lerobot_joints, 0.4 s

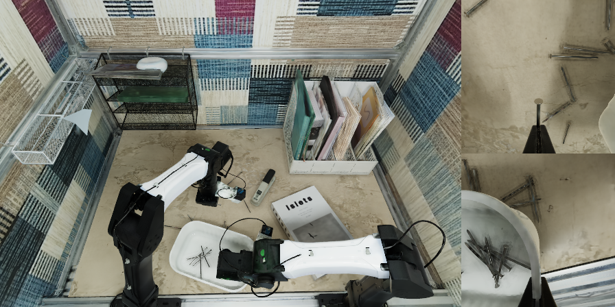R joints 83 95 70 -61 17 103, 90 -4 99, 28 4 -96, -34 -93 -13, 5. L joints -31 109 89 -71 -1 68, 305 121 97, -2 1 -100, -99 16 2, 2. Camera -112 62 886, 62 -2 -78, -2 -100 0
{"right_j1.pos": 82.7, "right_j2.pos": 95.1, "right_j3.pos": 70.4, "right_j4.pos": -60.8, "right_j5.pos": 16.8, "right_j6.pos": 102.7, "right_grip.pos": 5, "left_j1.pos": -31.1, "left_j2.pos": 108.6, "left_j3.pos": 89.2, "left_j4.pos": -70.5, "left_j5.pos": -0.7, "left_j6.pos": 67.8, "left_grip.pos": 2}

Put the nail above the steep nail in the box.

{"right_j1.pos": 82.7, "right_j2.pos": 95.1, "right_j3.pos": 70.4, "right_j4.pos": -60.8, "right_j5.pos": 16.8, "right_j6.pos": 102.7, "right_grip.pos": 0, "left_j1.pos": -41.0, "left_j2.pos": 86.2, "left_j3.pos": 77.6, "left_j4.pos": -80.8, "left_j5.pos": -0.7, "left_j6.pos": 46.6, "left_grip.pos": 0}
